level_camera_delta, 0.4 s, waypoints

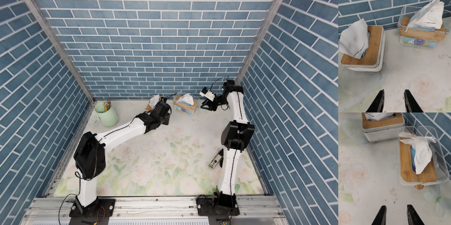R 230 625 585, -63 71 32, 46 0 89, 29. L -28 632 507, 19 64 75, 97 1 -25, 30. Camera 797, 1 77 64, 100 -1 0

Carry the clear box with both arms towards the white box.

R500502500500500500501 L500500500500500500501
